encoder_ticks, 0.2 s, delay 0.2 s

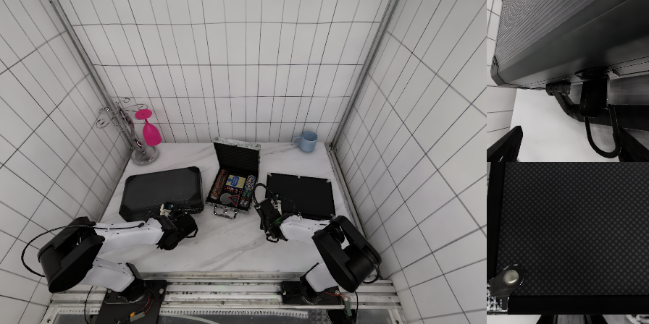R joints 35 83 30 -10 21 38, 269 -194 22, 55 -8 -83, -14 -99 0, 23. L joints -45 81 32 -48 -52 -45, 212 283 64, 51 61 -61, 14 -76 -64, 91. Camera -149 -82 881, 66 2 -76, 1 -100 -1
2446,2994,2385,1937,2292,2477,23,1538,2974,2413,1506,1452,1539,91

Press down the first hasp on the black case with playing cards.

2482,2881,2369,1827,2314,2504,41,1538,2974,2413,1506,1452,1539,92
